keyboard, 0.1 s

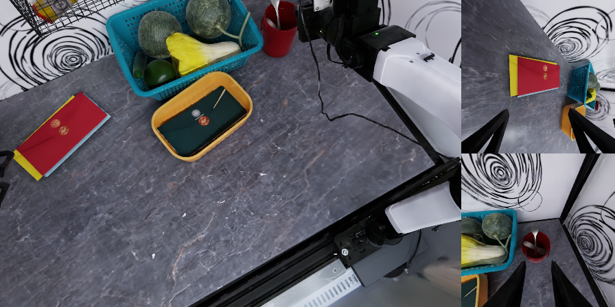R 167 525 495, -25 51 82, 96 0 29, 38. L -483 618 150, 7 68 73, 47 -67 58, 92. Camera 743, 0 96 30, 100 0 0

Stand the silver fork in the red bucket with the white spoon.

R> f1
